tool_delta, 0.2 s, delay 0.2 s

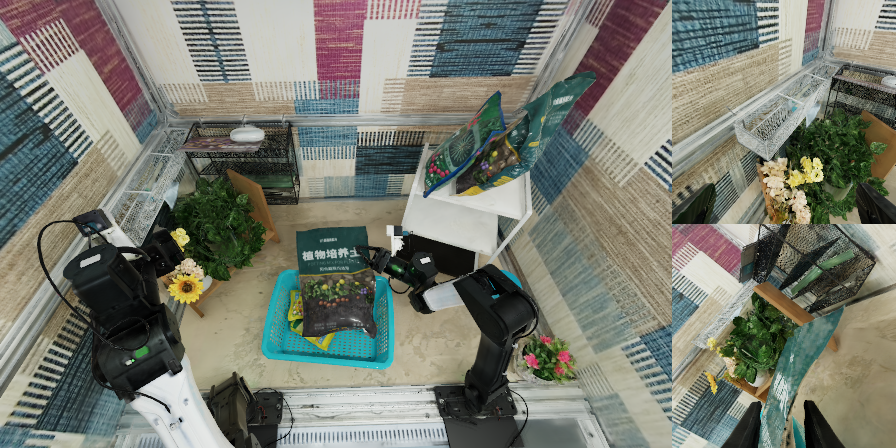R 70 709 475, -86 -10 50, 24 79 56, 32. L -376 420 298, -54 21 81, 83 0 55, 94. Camera 895, -1 78 63, 100 1 0

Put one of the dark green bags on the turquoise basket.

R487511493499495500549 L500500500500500500500
